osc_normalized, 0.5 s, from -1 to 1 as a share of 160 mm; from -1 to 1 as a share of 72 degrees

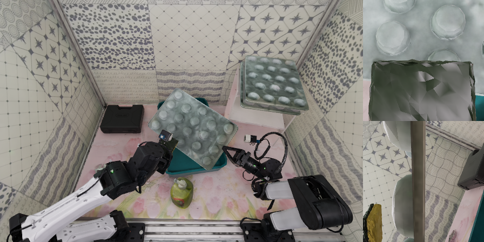R 279 -136 214, 55 82 15, 40 -10 -91, 4. L 232 118 286, 79 -32 -52, -46 -87 -16, 51. Camera -119 55 884, 64 0 -77, 0 -100 0

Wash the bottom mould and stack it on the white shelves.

[0.000, 0.000, 0.000, 0.000, 0.000, 0.000, 1.00, 0.439, -0.007, 0.066, 0.014, 0.011, -0.010, 0.00]
